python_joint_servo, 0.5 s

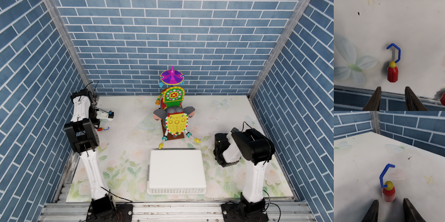R joints 14 120 32 60 53 23, 394 -351 19, 70 -66 -28, -69 -73 1, 35. L joints 20 142 132 -80 0 98, 452 468 58, 1 0 -100, -98 -20 -1, 35. Camera -123 63 882, 64 -2 -77, -1 -100 1
right.servo_j([0.244, 2.096, 0.555, 1.042, 0.930, 0.404])
right.gripper.move(0.035)
left.servo_j([0.349, 2.476, 2.306, -1.391, 0.000, 1.716])
left.gripper.move(0.035)

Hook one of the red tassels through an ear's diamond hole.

right.servo_j([0.190, 2.150, 0.603, 1.110, 0.881, 0.344])
right.gripper.move(0.036)
